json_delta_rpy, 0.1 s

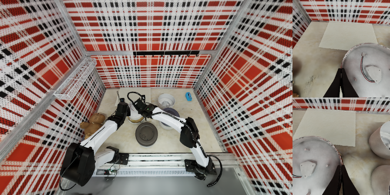R 374 124 138, 67 12 -73, 18 -98 0, 5. L 346 283 139, 76 14 -63, 18 -98 0, 4. Camera -49 62 796, 64 6 -77, 8 -100 -1

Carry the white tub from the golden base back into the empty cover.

{"right": {"grip": 0.00}, "left": {"position": {"x": 0.0, "y": 0.3, "z": 0.2}, "grip": 0.00}}
